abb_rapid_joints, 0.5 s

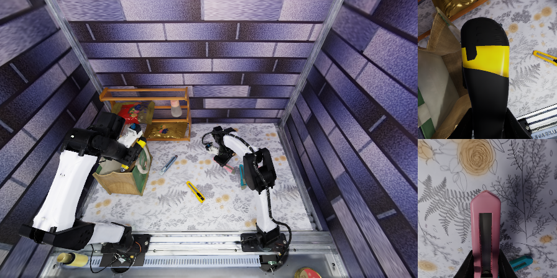R joints 24 122 100 -69 1 -30, 372 -142 61, -1 -2 -100, 80 -60 1, 27. L joints -14 78 105 -93 -1 12, 252 248 316, 41 -6 -91, -41 -90 -12, 34. Camera -136 -59 880, 64 0 -76, -1 -100 0
T_ROB_R: MoveAbsJ [24.1,122.1,100.0,-69.1,0.8,-29.6], vmax, fine, tool0;
T_ROB_R: g_MoveTo 27.1;
T_ROB_L: MoveAbsJ [-14.1,78.4,105.2,-92.9,-1.4,11.7], vmax, fine, tool0;
T_ROB_L: g_MoveTo 34.4;

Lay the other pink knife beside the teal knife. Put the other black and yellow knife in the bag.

T_ROB_R: MoveAbsJ [18.8,116.4,91.2,-65.5,0.3,-19.8], vmax, fine, tool0;
T_ROB_R: g_MoveTo 0.0;
T_ROB_L: MoveAbsJ [-1.1,80.8,107.6,-85.3,4.0,23.7], vmax, fine, tool0;
T_ROB_L: g_MoveTo 0.0;
